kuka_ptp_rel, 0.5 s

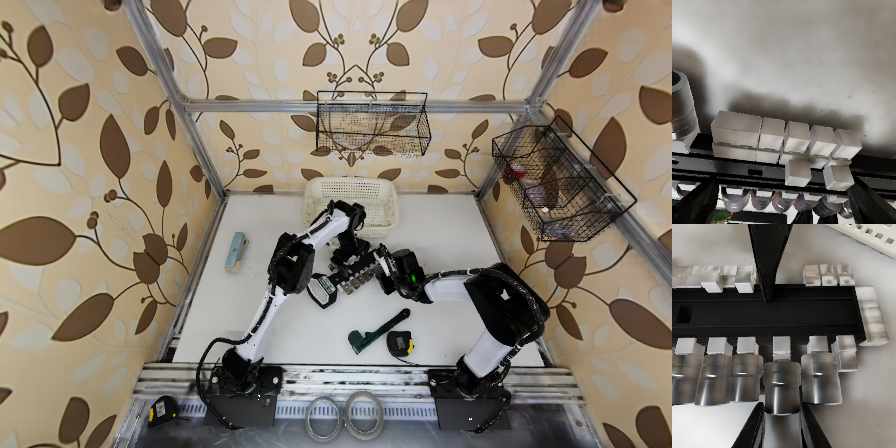R joints 29 98 36 14 -4 -2, 329 -101 21, 55 40 -74, 57 -82 -3, 22. L joints -35 146 130 -80 18 -81, 362 -5 33, -23 -22 -95, 74 -67 -2, 89. Camera -137 43 890, 62 2 -78, 1 -100 -1

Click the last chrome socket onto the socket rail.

R: PTP_REL {A1 0.10, A2 -0.12, A3 0.09, A4 -0.33, A5 -0.19, A6 0.15}
R: GRIP(37.0)
L: PTP_REL {A1 -0.01, A2 0.06, A3 0.12, A4 -0.07, A5 -0.02, A6 -0.01}
L: GRIP(89.8)
